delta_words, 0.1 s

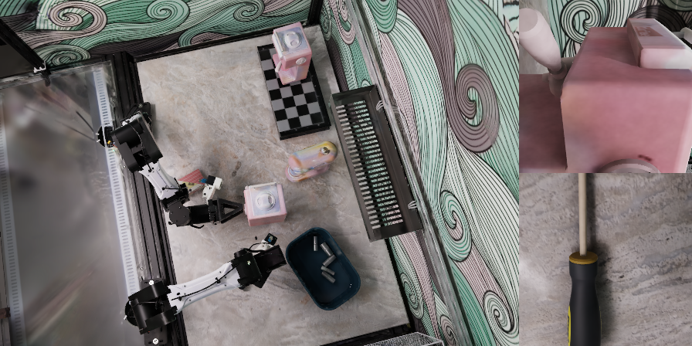R -14 1322 16, 8 100 -1, 84 -8 -53, 39. L -63 1274 197, 99 3 14, 3 -100 1, 55. Camera 1417, 0 97 24, 100 0 0

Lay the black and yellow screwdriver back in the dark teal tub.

R left 14 down 19 near 7 tipnear 7 cw 1 tipleft 3 open 1 L left 30 up 12 away 2 tipaway 3 cw 4 tipleft 2 close 28
